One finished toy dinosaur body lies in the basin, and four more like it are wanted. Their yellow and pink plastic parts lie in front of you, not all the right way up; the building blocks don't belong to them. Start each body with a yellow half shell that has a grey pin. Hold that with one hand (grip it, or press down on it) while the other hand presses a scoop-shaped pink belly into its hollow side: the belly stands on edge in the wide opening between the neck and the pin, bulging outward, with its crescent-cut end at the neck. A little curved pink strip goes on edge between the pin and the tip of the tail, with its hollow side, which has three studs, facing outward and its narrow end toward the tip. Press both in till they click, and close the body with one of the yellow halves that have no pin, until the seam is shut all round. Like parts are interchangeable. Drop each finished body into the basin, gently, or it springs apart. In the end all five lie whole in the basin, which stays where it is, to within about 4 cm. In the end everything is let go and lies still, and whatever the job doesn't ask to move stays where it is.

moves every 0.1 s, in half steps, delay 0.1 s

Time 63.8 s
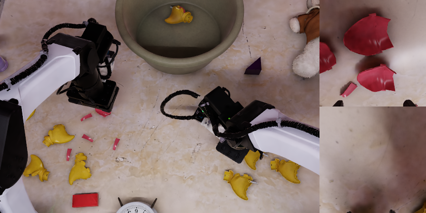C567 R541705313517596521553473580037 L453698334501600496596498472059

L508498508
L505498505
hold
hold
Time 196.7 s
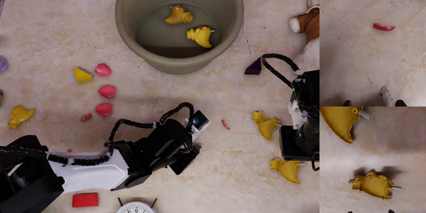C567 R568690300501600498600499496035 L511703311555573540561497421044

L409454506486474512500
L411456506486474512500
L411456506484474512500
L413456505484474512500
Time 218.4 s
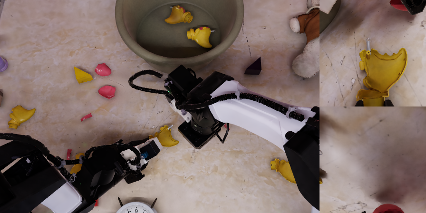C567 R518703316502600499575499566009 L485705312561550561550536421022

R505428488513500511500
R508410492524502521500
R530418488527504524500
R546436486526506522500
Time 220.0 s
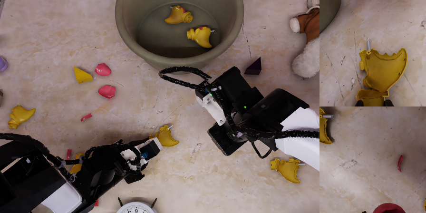C567 R528683311486597520579499562009 L485705312561550561550536421022

R500504500
R500504498
R500504498
hold
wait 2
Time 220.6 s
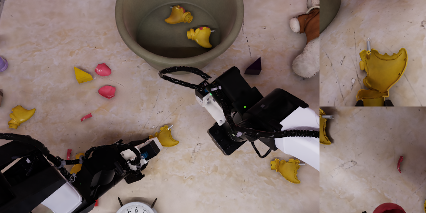C567 R528683311486597520578499562009 L485705312561550561550536421022

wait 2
R484482494502508524500 L500496500486500493505
R469462491506518550500 L499490502472500488500
R472452480508538572500 L499490504459502484500
R476438479507552587500 L500500500450504482500
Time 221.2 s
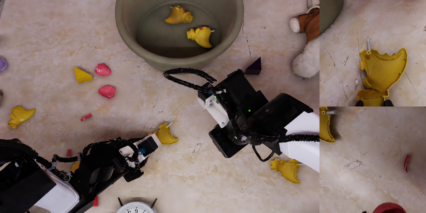C567 R528684309477595520581507558008 L485702313562550561553530421022

R471442485500558591500 L499524488443508486500
R463448493492556591500 L499536478437510487500
R455456503487548588500 L500532475452510491500
R452456508486540584500 L504520476467508494500
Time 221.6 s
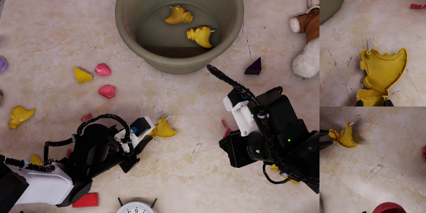C567 R527680304449581530585541533008 L484702316566555550556508418022

R452454512487534578500 L506514476481508497500
R450450515488528573500 L506506482487506497500
R451450519488522567500 L505502488493506498500
R453452520489518563500 L504500491494506500500
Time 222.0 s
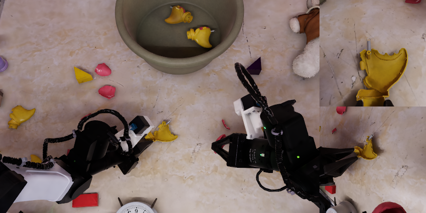C567 R523680303432565532571569511008 L484704314568558544555499416022

R452452520492514558500 L503500495
R453458520490510552500
R454460522491508548500
R454460522493506545500
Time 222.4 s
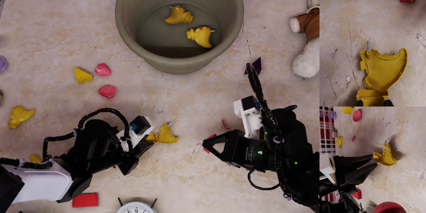C567 R518680304421552533554584497008 L485704313569559541553497415022

R458466529498510540500
R459470535499512535505
R437482538500508525500
R416490542499504519500
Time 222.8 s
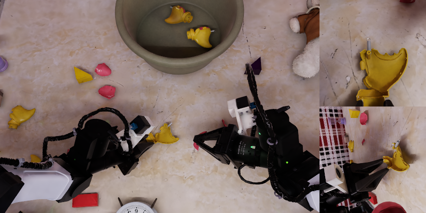C567 R513682307416544533542590486008 L485704313569559541553496415022

R394496555501500514500
R385488576508500515500
R406492577511502512500
R430504565511502510500
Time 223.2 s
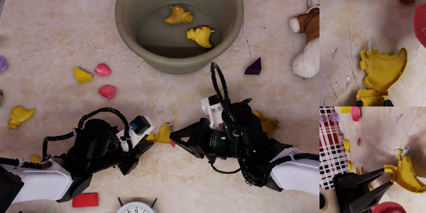C567 R499690313415546527542589480008 L485704313569559541553497415022

R459504543508504506500
R474500527508504506500
R480484519510502506500
R482474517510502508500
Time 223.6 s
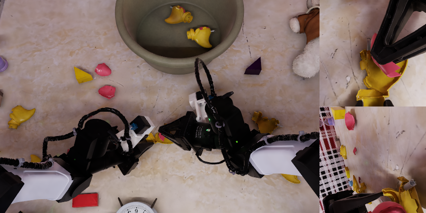C567 R494695318416547526542588478008 L485704313569559541553497415022

R482472517510502508500
R483474515510502508500
R483474515510502508500
R485474514510502506500
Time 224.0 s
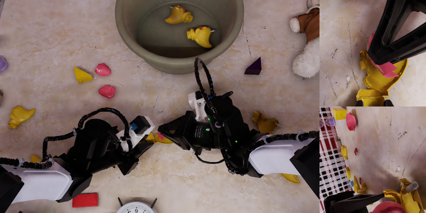C567 R493695318415546527541588478008 L485704313569559541553497415022

R487478514510502506500
R492486508507502502500
R497492505
hold
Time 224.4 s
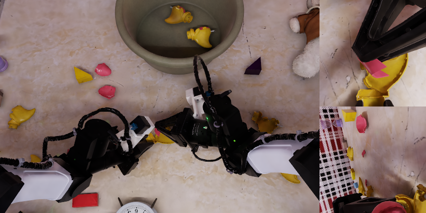C567 R491692320415543529539590482008 L484704313569559541553497415022

hold
hold
hold
R500504498506504507500
R497508497512508514500
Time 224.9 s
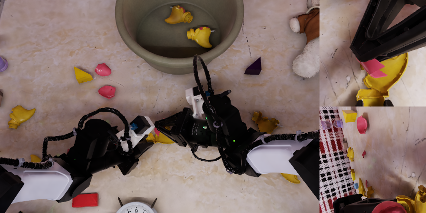C567 R491692320415542530539590482008 L484704313569559541553497415022

R498518492514508515500
R499524490512508514500
R501506498512508514500
R500492502511506512500
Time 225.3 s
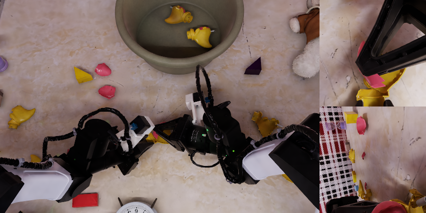C567 R490696319414537534534593485008 L484704313569559541553497415022

R502490501508504508500
R503498497503502505500
R507508494
R508514492
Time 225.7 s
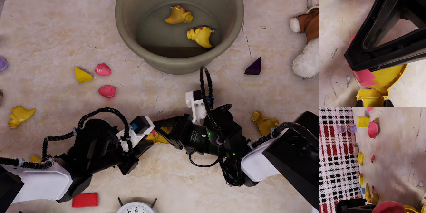C567 R490693320413530538529595490008 L484704313569559541553497415022

R508514490
R508516490
R506514492
R503508495
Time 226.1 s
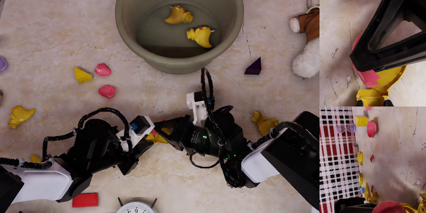C567 R490694320413531538529595489008 L484704313569560541553497415022

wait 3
R500504500498500499500
R500506500497498497500
R500508500
R500510500
R500512500
R500516502
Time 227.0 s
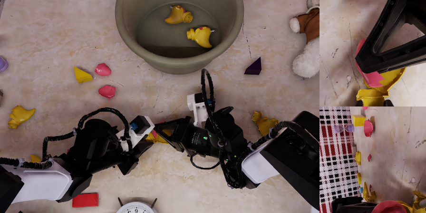C567 R491695319413532538529595488007 L484704313569560541553497415022

R500516502
R499512502
R499516504
R501520504
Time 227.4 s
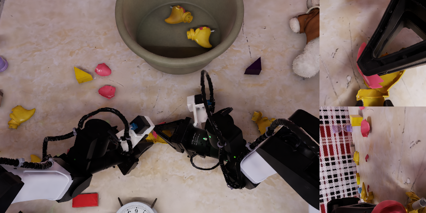C567 R491697319413532538529595488007 L484704313569560541553497415022

R500522502
R502524501
R511544495489500488500
R517564487481500480500
